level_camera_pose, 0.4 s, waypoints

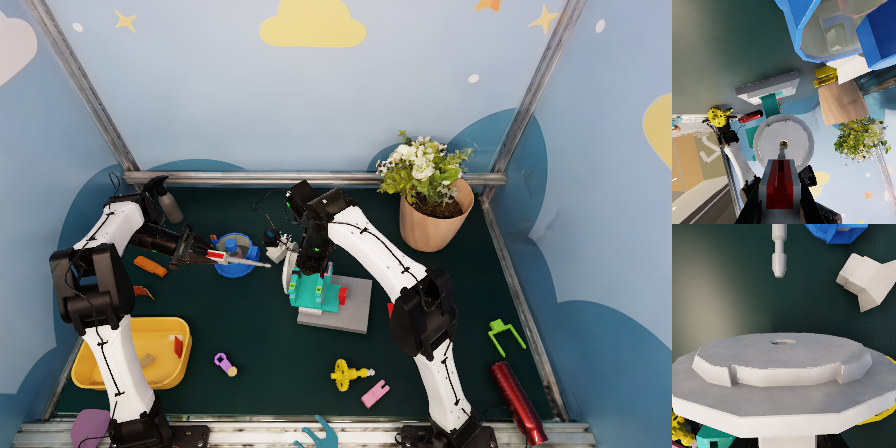R -62 727 466, -24 97 10, 16 -6 99, 35. L -303 746 502, 87 50 -2, 18 -27 95, 22. Camera 898, 0 77 63, 100 0 0
R484682366476597510516494599035 L424686375587550498518473595022

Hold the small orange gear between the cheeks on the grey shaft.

R484685366475597504515500599000 L424686375587550498518473595000
